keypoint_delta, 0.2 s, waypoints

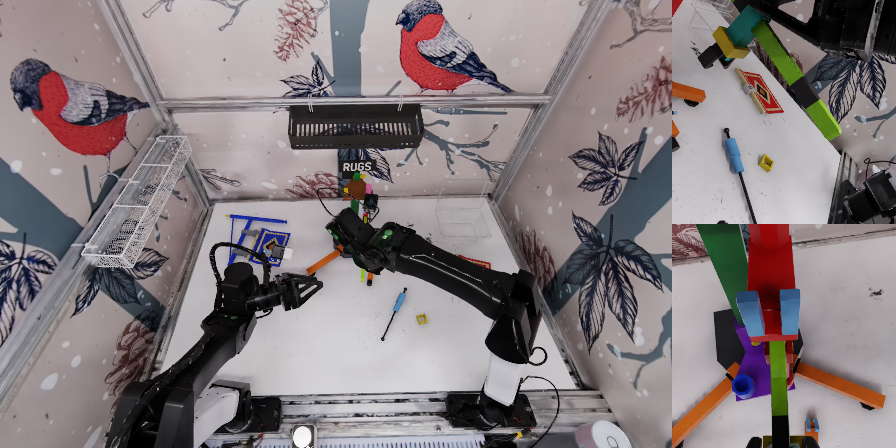R 72 629 496, 8 63 78, 99 4 -13, 16. L -58 663 373, 93 13 35, 33 -69 -64, 44. Camera 876, -1 76 65, 100 1 0

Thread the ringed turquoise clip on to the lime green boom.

R495506513517501497486499501 L500500500501497497498503503
